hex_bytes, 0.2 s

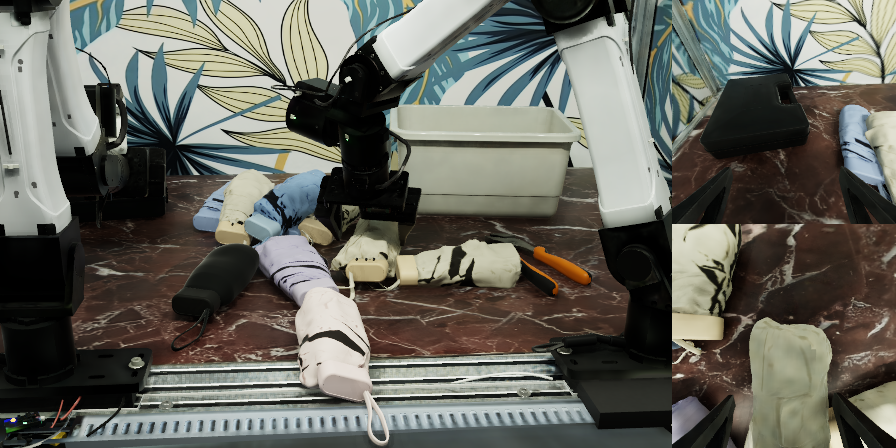R 48 370 967, 9 90 42, 98 0 -21, 84. L -305 307 1041, -9 29 95, 100 4 8, 94. Camera 416, 0 35 94, 100 0 0

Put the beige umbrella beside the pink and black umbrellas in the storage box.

7FA8058318008008001BD800800800800800800000
